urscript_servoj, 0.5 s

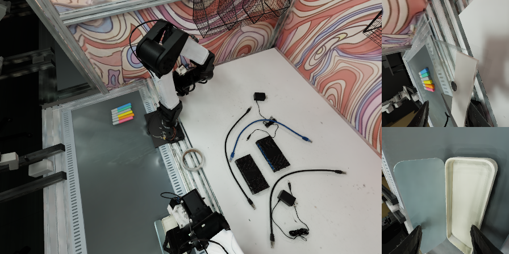R joints 100 75 31 -41 -39 13, -137 -136 41, -64 -4 -77, 77 -4 -64, 63. L joints 25 85 39 -78 -38 -46, 43 435 70, -66 37 -65, 56 -33 -76, 46. Camera -62 -102 710, 18 44 -88, 92 -38 0
servoj([1.7418, 1.3045, 0.5429, -0.7149, -0.6831, 0.2287]) # right
rq_move(78) # right
servoj([0.4383, 1.4832, 0.6779, -1.3552, -0.6593, -0.8086]) # left
rq_move(128) # left

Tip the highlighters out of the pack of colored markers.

servoj([1.5694, 1.2285, 0.7388, -1.1400, -0.6240, 0.0036]) # right
rq_move(77) # right
servoj([0.4773, 1.4034, 0.6307, -1.2440, -0.5958, -0.6956]) # left
rq_move(88) # left
